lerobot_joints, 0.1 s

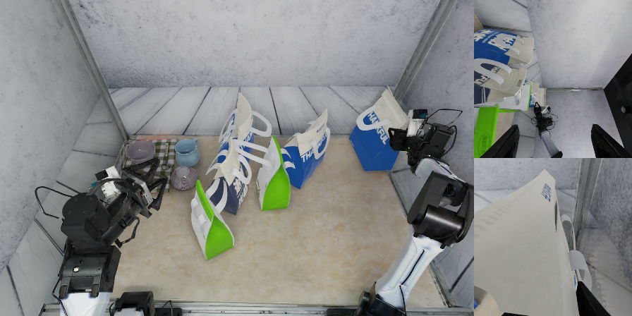R joints -28 122 91 11 -28 -8, 569 -535 212, 96 0 -27, 0 -100 -2, 46. L joints 2 33 46 -15 31 -90, 239 234 383, 88 -47 -1, 1 0 100, 71. Camera -142 41 870, 66 1 -75, 1 -100 -1
{"right_j1.pos": -28.3, "right_j2.pos": 121.7, "right_j3.pos": 91.0, "right_j4.pos": 11.4, "right_j5.pos": -28.3, "right_j6.pos": -8.3, "right_grip.pos": 50, "left_j1.pos": 2.1, "left_j2.pos": 32.9, "left_j3.pos": 46.5, "left_j4.pos": -14.9, "left_j5.pos": 30.8, "left_j6.pos": -89.7, "left_grip.pos": 77}

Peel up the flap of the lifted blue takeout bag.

{"right_j1.pos": -28.3, "right_j2.pos": 121.7, "right_j3.pos": 90.9, "right_j4.pos": 11.6, "right_j5.pos": -28.3, "right_j6.pos": -8.3, "right_grip.pos": 0, "left_j1.pos": 2.6, "left_j2.pos": 33.2, "left_j3.pos": 46.4, "left_j4.pos": -14.5, "left_j5.pos": 31.6, "left_j6.pos": -89.6, "left_grip.pos": 77}
